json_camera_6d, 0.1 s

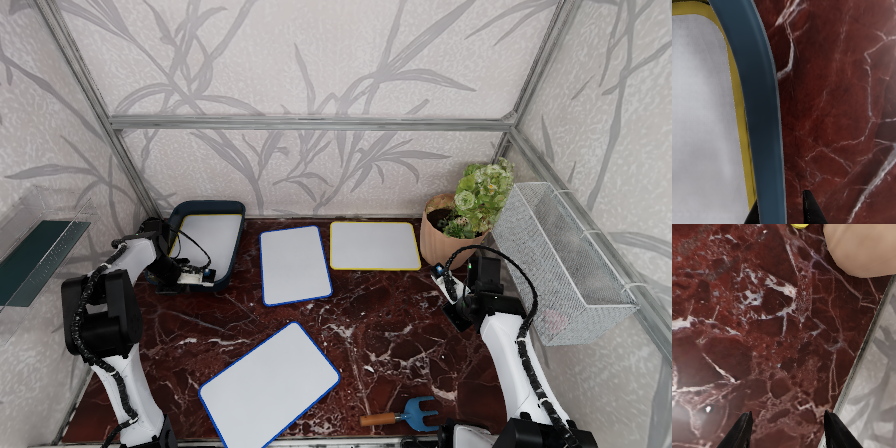R 305 205 827, 10 22 97, 80 -59 5, 44. L -431 186 966, 9 56 82, 0 83 -56, 16. Camera 888, 2 -69 -73
{"right": {"position": [0.305, 0.205, 0.827], "rotation": [-0.587, -0.773, 0.241, 0.803, -0.594, 0.051], "gripper": 0.044}, "left": {"position": [-0.431, 0.186, 0.966], "rotation": [0.996, -0.052, -0.078, -0.001, 0.826, -0.564], "gripper": 0.016}}

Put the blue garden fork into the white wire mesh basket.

{"right": {"position": [0.274, 0.238, 0.810], "rotation": [-0.691, -0.661, 0.294, 0.716, -0.682, 0.148], "gripper": 0.044}, "left": {"position": [-0.435, 0.183, 0.969], "rotation": [0.997, -0.050, -0.054, 0.013, 0.835, -0.550], "gripper": 0.030}}
